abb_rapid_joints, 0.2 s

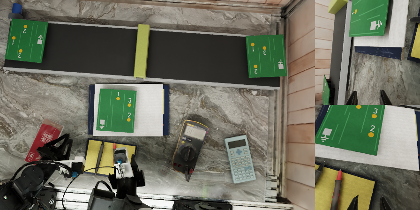R joints 78 85 46 -32 42 59, 170 -44 96, 70 10 -71, 19 -98 5, 26. L joints -44 39 6 2 -17 60, 216 164 86, 78 -36 -51, -58 -12 -81, 26. Camera 252 -144 981, 11 2 -99, 7 -100 -1
T_ROB_R: MoveAbsJ [78.3,85.4,46.3,-31.9,42.4,58.5], vmax, fine, tool0;
T_ROB_R: g_MoveTo 26.0;
T_ROB_L: MoveAbsJ [-43.7,39.3,5.8,1.8,-17.3,59.5], vmax, fine, tool0;
T_ROB_L: g_MoveTo 25.9;

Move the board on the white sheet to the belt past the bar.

T_ROB_R: MoveAbsJ [73.4,76.2,40.3,-32.6,44.2,44.8], vmax, fine, tool0;
T_ROB_R: g_MoveTo 27.3;
T_ROB_L: MoveAbsJ [-48.0,51.1,4.2,21.6,-17.4,64.8], vmax, fine, tool0;
T_ROB_L: g_MoveTo 27.2;
